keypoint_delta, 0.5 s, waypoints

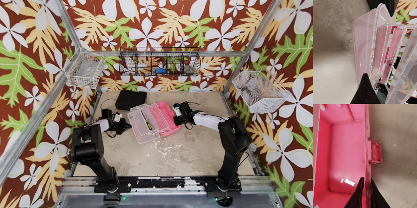R 147 820 509, -31 86 41, 91 13 40, 10. L -180 808 450, 68 65 33, 59 -76 28, 1. Camera 878, 0 78 63, 100 0 0

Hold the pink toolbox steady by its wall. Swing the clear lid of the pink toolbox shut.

R499506498504499503491497498 L539412505474523511463525507
